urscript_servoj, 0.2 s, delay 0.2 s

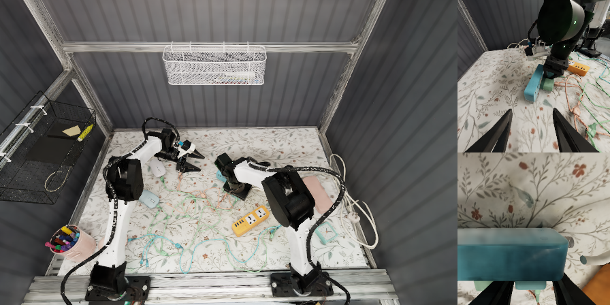R joints 33 117 80 -46 12 64, 348 -113 21, 19 -11 -98, -52 -85 0, 52. L joints -11 148 124 -67 73 93, 452 55 101, -19 -94 -29, -98 21 -5, 62. Camera -124 -63 885, 63 -1 -78, -2 -100 0
servoj([0.5818, 2.0479, 1.3905, -0.7981, 0.2130, 1.1252]) # right
rq_move(116) # right
servoj([-0.1834, 2.5763, 2.1714, -1.1652, 1.2810, 1.6258]) # left
rq_move(90) # left

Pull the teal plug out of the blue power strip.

servoj([0.5841, 2.0681, 1.4107, -0.8101, 0.2045, 1.1244]) # right
rq_move(226) # right
servoj([-0.1834, 2.5763, 2.1739, -1.1652, 1.2810, 1.6255]) # left
rq_move(93) # left
